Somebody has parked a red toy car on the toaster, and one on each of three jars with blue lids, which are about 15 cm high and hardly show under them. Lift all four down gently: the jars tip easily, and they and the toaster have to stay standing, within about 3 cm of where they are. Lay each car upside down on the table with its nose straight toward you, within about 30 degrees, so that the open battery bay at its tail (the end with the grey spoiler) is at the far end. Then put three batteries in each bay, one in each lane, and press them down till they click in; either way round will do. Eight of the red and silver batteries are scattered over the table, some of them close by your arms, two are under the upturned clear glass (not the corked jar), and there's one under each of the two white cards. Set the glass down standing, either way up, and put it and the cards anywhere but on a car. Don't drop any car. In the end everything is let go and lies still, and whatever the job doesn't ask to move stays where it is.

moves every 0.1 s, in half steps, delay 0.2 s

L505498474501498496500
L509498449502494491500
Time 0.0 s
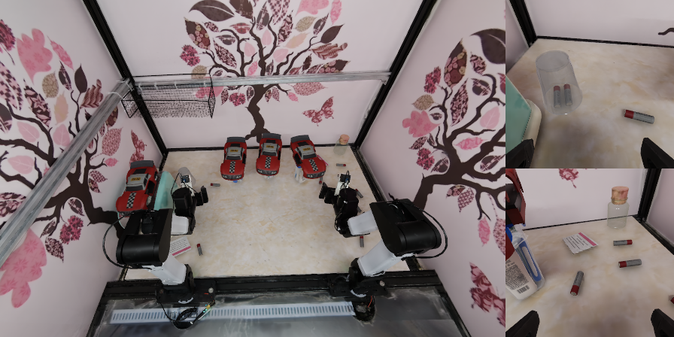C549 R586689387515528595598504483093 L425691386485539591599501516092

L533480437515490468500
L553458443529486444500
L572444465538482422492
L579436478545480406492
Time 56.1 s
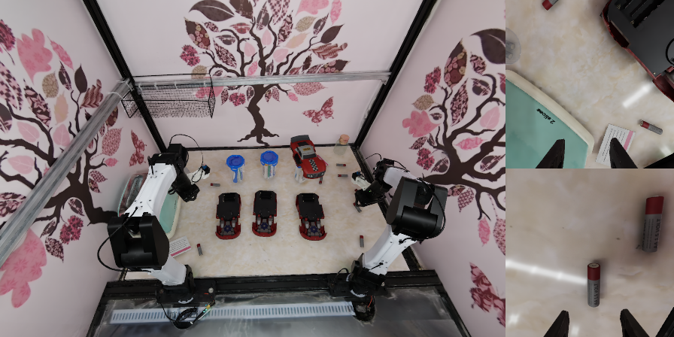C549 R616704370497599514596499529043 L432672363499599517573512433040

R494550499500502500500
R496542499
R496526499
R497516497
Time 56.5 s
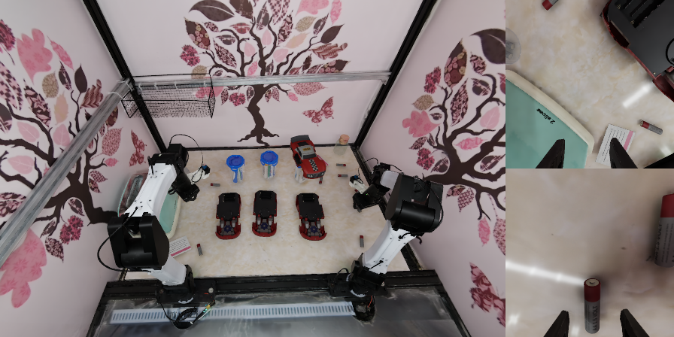C549 R616711371497599514596499529043 L432672363499599517573512433040

R498510498
R497510497
R495510495
R494510493
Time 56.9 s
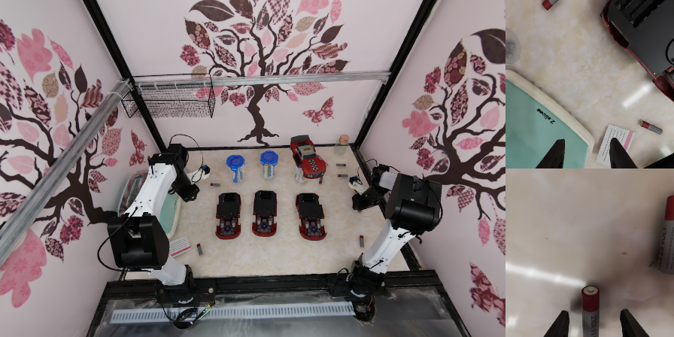C549 R616713371497599515596499529043 L432672363499599517573512433040

R494508493
R498504498
hold
hold
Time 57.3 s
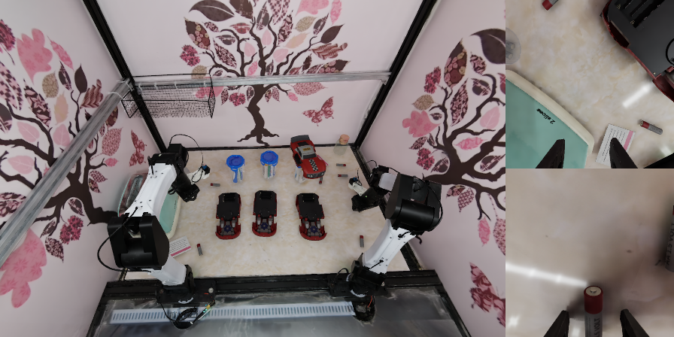C549 R616714370497599514596499528043 L432672363499599517573512433040

hold
hold
R498500498498500500460
R500500500498500500460
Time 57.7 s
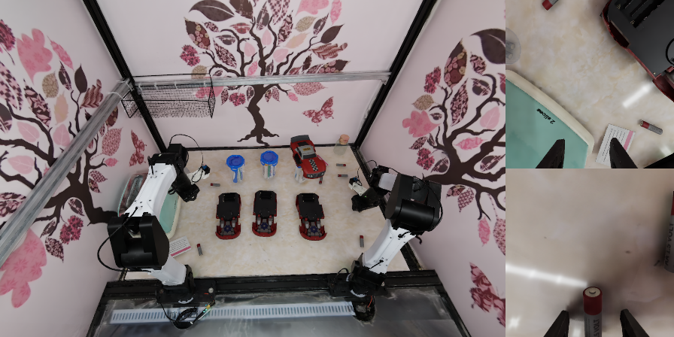C549 R616714370497599515596499528043 L432672363499599517573512433040

R500500500498500500479
R500500498498500500488
R500500498498500500488
R500500500498500500488
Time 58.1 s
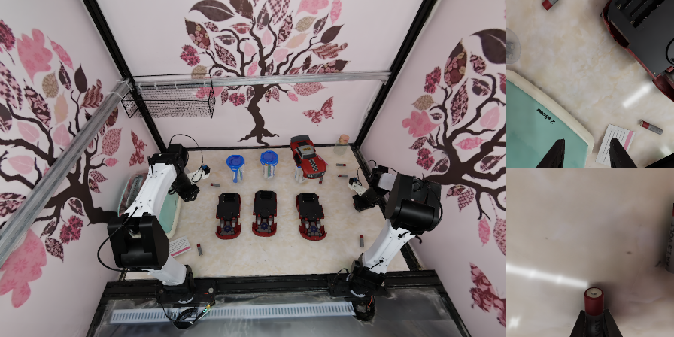C549 R616714370497599514596499528013 L432672363499599517573512433040

R497472488496500501490
R493446479493500504490
R473406471495492503490
R454370469500486500490
R433344466504478499490
R420340463504474499490
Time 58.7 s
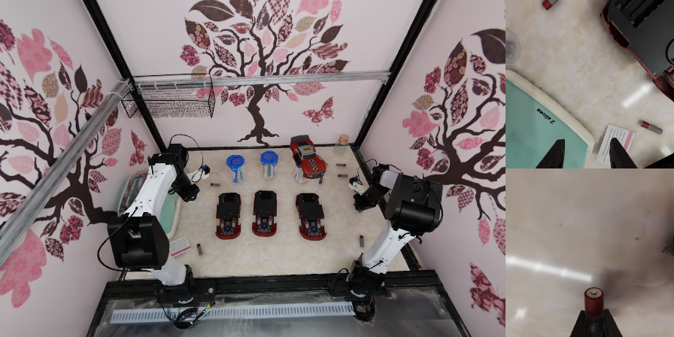C549 R614708368495599510596502529013 L432672363499599517573512433040

R408356463502468500490
R398372464502462500490
R378396478502452500490
R369414490504446499490
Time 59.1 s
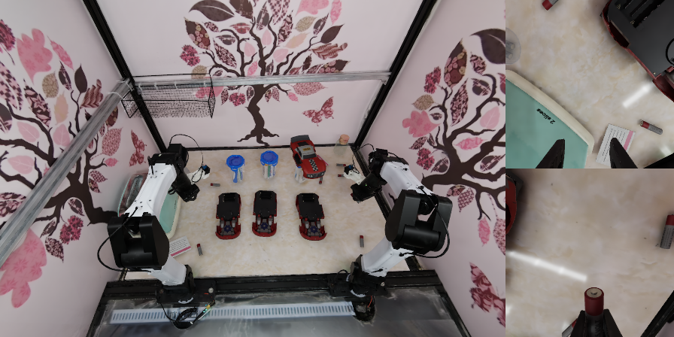C549 R601685366495599514591499542013 L432672363499599517573512433040

R358442505506440499490
R356462514506438499490
R354484518504440499490
R356498524502440500490
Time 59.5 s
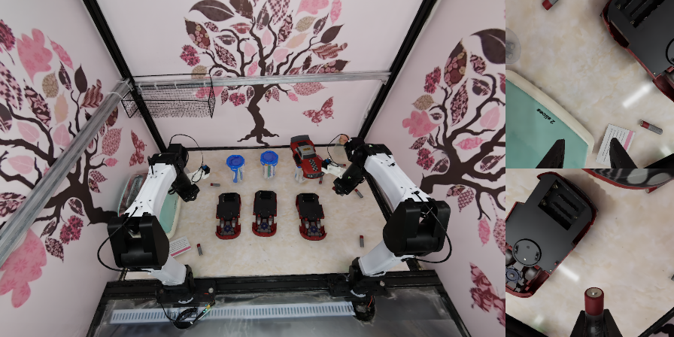C549 R578673366491599513573498568013 L432672363499599517573512433040

R356506526502444500490
R355508528502446500490
R356518532502450502490
R360528535502452502490
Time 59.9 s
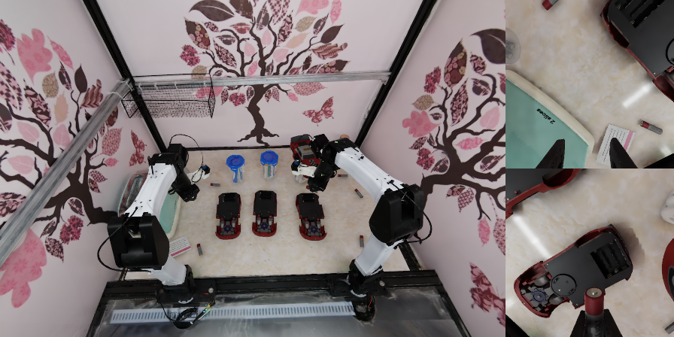C549 R553674370488599508548499588013 L432672363499599517573512433040

R370542541502458500490
R374552549502462500490
R390552547502468502490
R406548546502472502490
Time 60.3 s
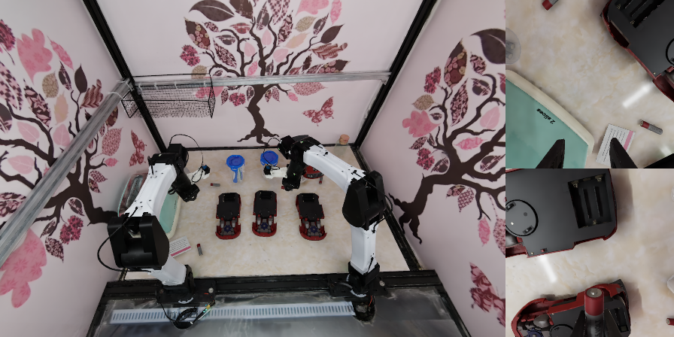C549 R529681376487599504525499597013 L432672363499599517573512433040

R435536537503480503490
R451528529505484505490
R473526516503490503490
R478526513503492503490
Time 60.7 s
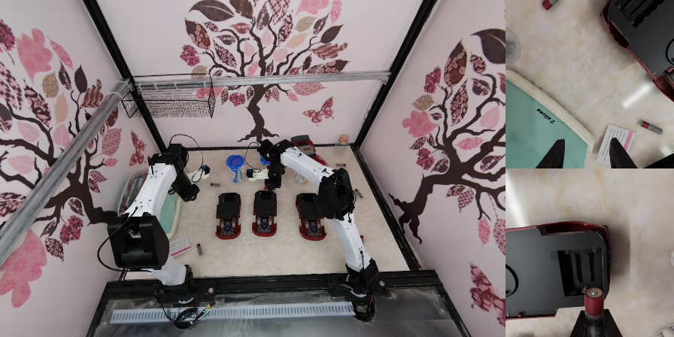C549 R514692384487599503513499599013 L432672363499599517573512433040

R484524510503494503490
R489524507503494503490
R493514506503494505490
R497510503503494503490
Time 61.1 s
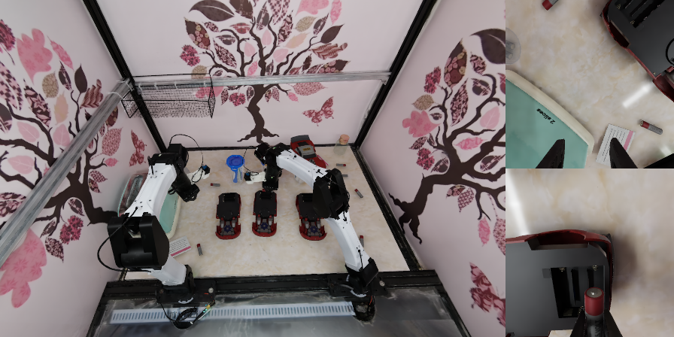C549 R512697384488599501511500599013 L432672363499599517573512433040

R495502503503494503490
R495496503503496503490
R496496501501496504490
R496496501
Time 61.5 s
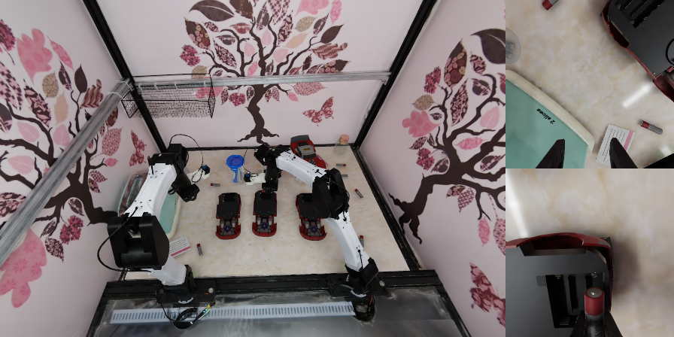C549 R512699385488599502511500599013 L432672363499599517573512433040

R496496501
R498496500
hold
hold
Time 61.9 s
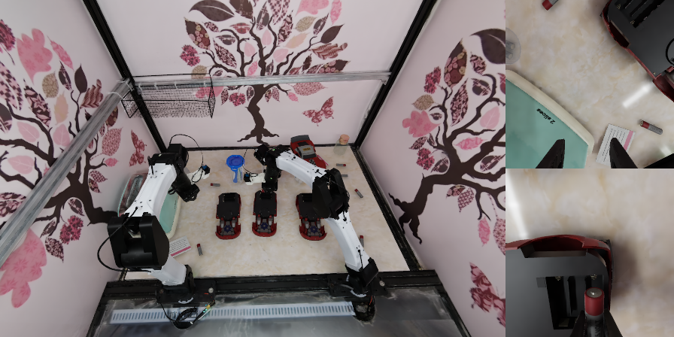C549 R511699385487599502509499600013 L432672363499599517573512433040

hold
hold
hold
hold
R502496502
R502496502
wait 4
R498498500
R494500501
R494500501
R497500503
R497500503
R497500503
R497500503
R497500503
R497500503
R497500503
R497500503
R498502502
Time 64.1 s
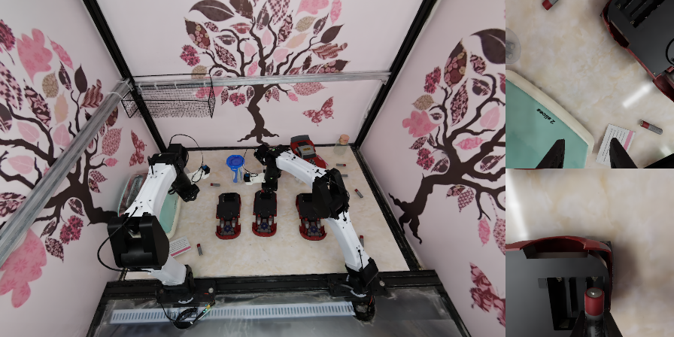C549 R511699385486599502509500600013 L432672363499599517573512433040

R498504500
R500506500
R500508500
R500508500
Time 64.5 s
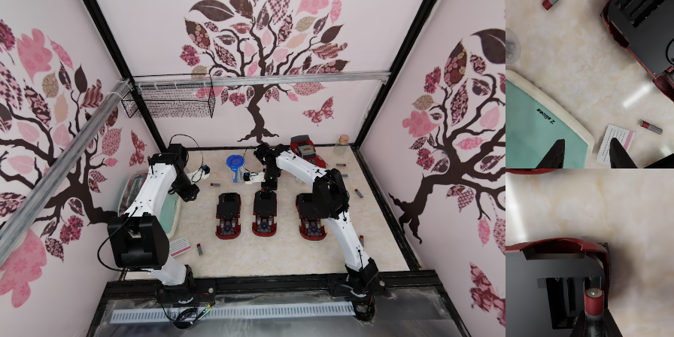C549 R510698385485599503509499600013 L432672363499599517573512433040

R500508500
R502508498
R502506498
hold
hold
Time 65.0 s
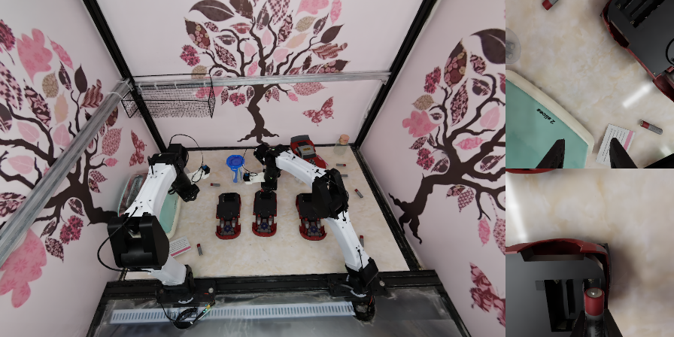C549 R510698385486599502509499600013 L432672363499599517573512433040

R502508498
R501512496
R501512496
R501512496
R500506498500500500514
R500506498500500500510
R500504498500500500508
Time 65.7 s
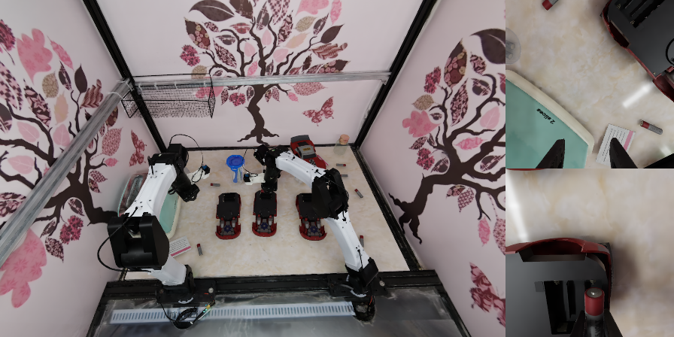C549 R510699385486599502509500600014 L432672363499599517573512433040

R500504498
R500504498
hold
R502486498
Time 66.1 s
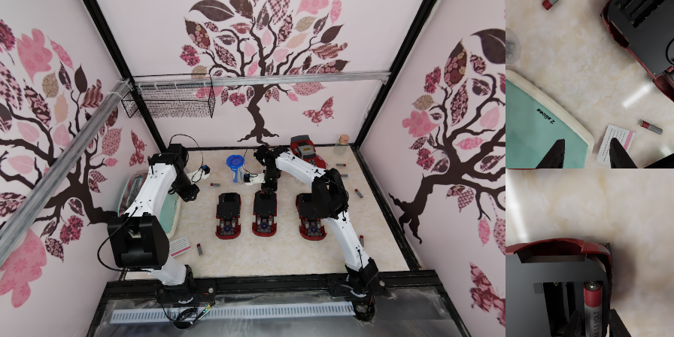C549 R510700385486599502509500600023 L432672363499599517573512433040

R503472497498500498500
R497466497
R489464498502502502500
R491480496
